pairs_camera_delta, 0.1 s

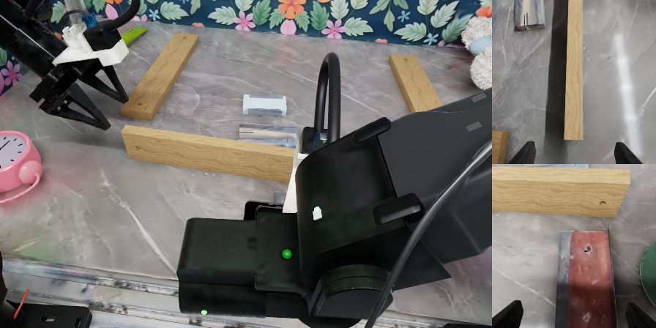R 60 76 412, 2 -3 100, 99 10 -2, 79. L -206 -85 508, 63 60 49, -18 73 -66, 63. Camera 419, 2 -68 -73

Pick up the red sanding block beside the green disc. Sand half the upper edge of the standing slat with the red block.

R: position x=+5 y=-4 z=+1 rotation rx=+1.9 ry=+1.3 rz=-0.7 grip=+1 | L: grip=-1
